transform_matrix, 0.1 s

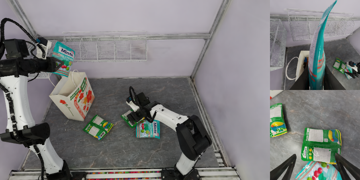R 337 -66 89, 34 37 -86, 68 -73 -4, 97. L 450 315 429, 78 -32 -54, -28 -95 15, 28. Camera -112 -59 881, 64 -1 -77, -2 -100 0
right matrix: 0.645 0.682 0.344 0.337 0.577 -0.730 0.367 -0.066 0.502 -0.038 -0.864 0.089; gripper: 0.097
left matrix: 0.562 -0.282 0.777 0.450 -0.036 -0.947 -0.318 0.315 0.826 0.150 -0.543 0.429; gripper: 0.028

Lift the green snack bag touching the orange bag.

right matrix: 0.688 0.635 0.352 0.341 0.565 -0.772 0.291 -0.086 0.456 -0.001 -0.890 0.081; gripper: 0.098
left matrix: 0.648 -0.219 0.730 0.437 -0.048 -0.968 -0.247 0.328 0.760 0.125 -0.638 0.405; gripper: 0.020
